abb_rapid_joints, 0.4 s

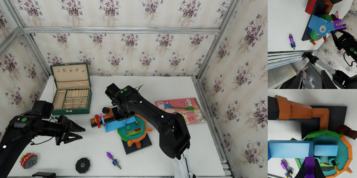R joints 43 117 106 -72 4 23, 312 -19 132, 17 5 -98, 35 -94 1, 8. L joints -4 62 55 -67 50 -53, 188 163 205, 14 -77 -62, 60 -43 68, 31. Camera -113 -62 867, 65 -1 -76, 0 -100 2
T_ROB_R: MoveAbsJ [43.0,116.7,106.3,-71.6,4.4,22.8], vmax, fine, tool0;
T_ROB_R: g_MoveTo 8.0;
T_ROB_L: MoveAbsJ [-3.7,61.9,55.4,-66.6,50.1,-52.9], vmax, fine, tool0;
T_ROB_L: g_MoveTo 31.2;

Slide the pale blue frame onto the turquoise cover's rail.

T_ROB_R: MoveAbsJ [43.0,116.1,106.4,-72.3,4.1,23.3], vmax, fine, tool0;
T_ROB_R: g_MoveTo 0.0;
T_ROB_L: g_MoveTo 30.9;
